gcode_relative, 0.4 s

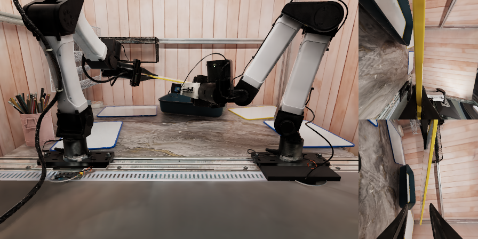R 233 -44 179, 93 36 -6, 11 -12 99, 43. L 322 110 215, 31 -93 -22, 9 -20 98, 6. Camera -591 5 314, 96 1 -29, 1 -100 0

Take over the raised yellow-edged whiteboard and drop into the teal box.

T1 G91 G1 X27.1 Y8.4 Z-2.3 A-0.2 B0.6 C-0.4 S43.5
T2 G91 G1 X0.0 Y0.0 Z0.0 A0.0 B0.0 C0.0 S0.0
